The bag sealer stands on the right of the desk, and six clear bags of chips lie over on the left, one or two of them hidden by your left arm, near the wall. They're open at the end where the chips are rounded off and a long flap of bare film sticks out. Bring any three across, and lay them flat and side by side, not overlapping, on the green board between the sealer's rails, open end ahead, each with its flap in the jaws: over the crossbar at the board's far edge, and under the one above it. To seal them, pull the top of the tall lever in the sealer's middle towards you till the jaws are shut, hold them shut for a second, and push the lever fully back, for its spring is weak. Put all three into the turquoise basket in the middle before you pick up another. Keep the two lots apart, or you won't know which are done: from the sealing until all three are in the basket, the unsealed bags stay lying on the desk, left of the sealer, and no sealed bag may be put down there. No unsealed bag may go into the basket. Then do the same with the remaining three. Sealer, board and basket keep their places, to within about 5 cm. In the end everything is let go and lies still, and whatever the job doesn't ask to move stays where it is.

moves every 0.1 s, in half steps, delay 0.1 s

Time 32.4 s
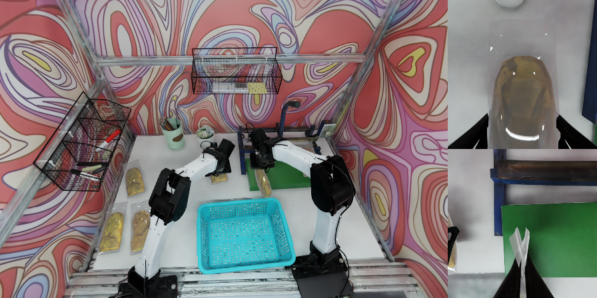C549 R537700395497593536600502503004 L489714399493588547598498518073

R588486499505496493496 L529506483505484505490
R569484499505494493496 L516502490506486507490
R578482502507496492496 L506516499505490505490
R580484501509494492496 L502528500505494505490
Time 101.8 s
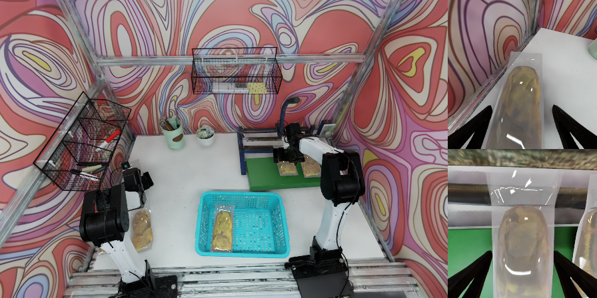C549 R570707409499593537600499504092 L391712385458556572587501550092

R504522489
R504518489
R504516489
R504516489
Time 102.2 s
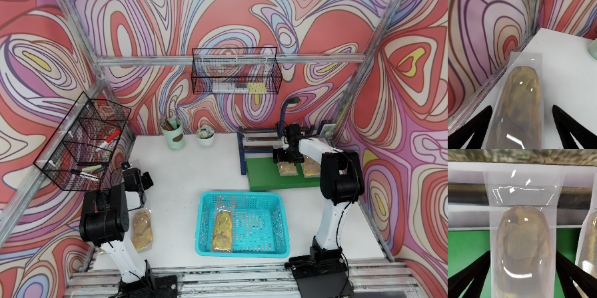C549 R570708409499593538600499504092 L391712385458556572587501550092

R503516487
R502514489
R500510492
R501506496
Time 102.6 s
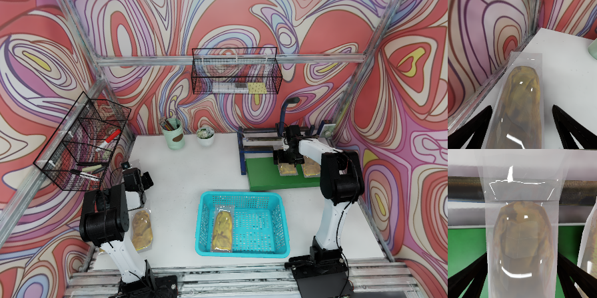C549 R570710408500593536600499504092 L391712385458556572587501550092

R500502498
hold
hold
R500500500500502498460
R500500500500502498460
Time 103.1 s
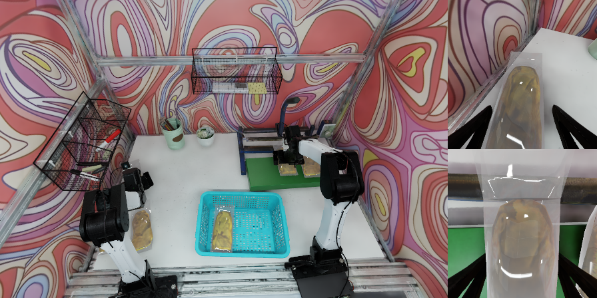C549 R570710408500593536600499504084 L391712385458556572587501550092

R500500500500502500460
R500500498500502500460
R498500498500500500460
R498500498500500500460
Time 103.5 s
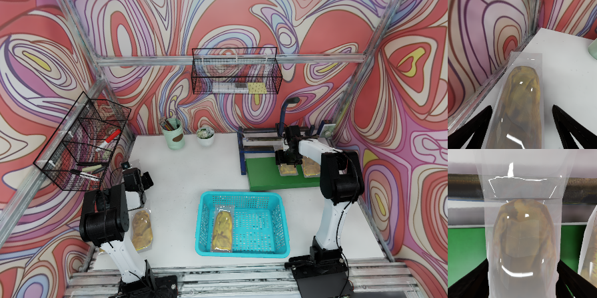C549 R570710408500593536600499504072 L391712385458556572587501550092

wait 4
R501486485
R502472471
R498448441
R492422418
R478396409502502498490
